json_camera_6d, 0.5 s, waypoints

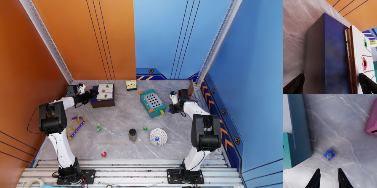R 233 109 974, -13 21 97, 96 -21 18, 29. L -378 16 1053, 47 -13 88, 74 -48 -47, 91. Camera 879, 0 -65 -76
{"right": {"position": [0.233, 0.109, 0.974], "rotation": [-0.240, -0.955, 0.173, 0.961, -0.209, 0.179], "gripper": 0.029}, "left": {"position": [-0.378, 0.016, 1.053], "rotation": [-0.481, -0.867, 0.126, 0.743, -0.480, -0.467], "gripper": 0.091}}

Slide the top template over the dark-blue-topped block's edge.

{"right": {"position": [0.233, 0.109, 0.974], "rotation": [-0.241, -0.955, 0.173, 0.961, -0.210, 0.180], "gripper": 0.030}, "left": {"position": [-0.379, 0.035, 1.043], "rotation": [-0.483, -0.866, 0.128, 0.747, -0.484, -0.455], "gripper": 0.092}}
